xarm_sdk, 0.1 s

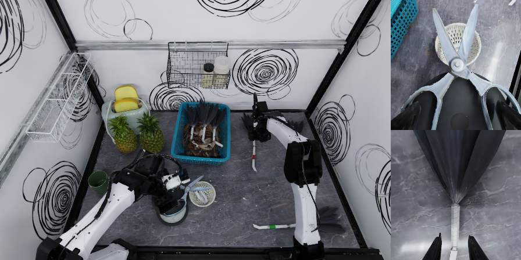R 534 -240 49, 32 -2 -95, -6 -100 1, 35. L 209 141 150, 17 -50 -85, -94 -33 1, 94. Camera -123 60 929, 63 0 -78, -1 -100 0
right.set_servo_cartesian([534.3, -240.2, 49.4, 179.7, -18.9, -3.4])
right.set_gripper_position(313)
left.set_servo_cartesian([208.6, 141.2, 150.1, 179.6, -31.8, -70.3])
left.set_gripper_position(842)

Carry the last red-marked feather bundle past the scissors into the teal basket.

right.set_servo_cartesian([544.4, -241.1, 22.9, 179.6, -18.5, -4.7])
right.set_gripper_position(309)
left.set_servo_cartesian([208.5, 141.0, 150.3, 179.6, -31.8, -70.4])
left.set_gripper_position(846)
